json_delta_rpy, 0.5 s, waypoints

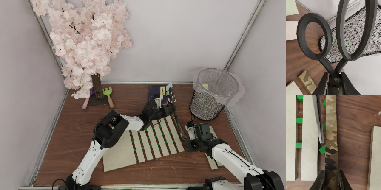R 246 -253 42, 45 12 -88, 26 -97 0, 21. L 442 -173 102, 46 -87 -15, -35 -33 88, 22. Camera -148 24 888, 66 -1 -75, 0 -100 2

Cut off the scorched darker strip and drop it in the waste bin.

{"right": {"position": {"x": 0.4, "y": 0.1, "z": 0.3}, "rotation": {"roll": 0.0, "pitch": -0.1, "yaw": 0.0}, "grip": 0.00}, "left": {"position": {"x": 6.9, "y": 4.2, "z": 2.1}, "rotation": {"roll": 3.3, "pitch": -5.9, "yaw": 1.4}, "grip": 0.00}}
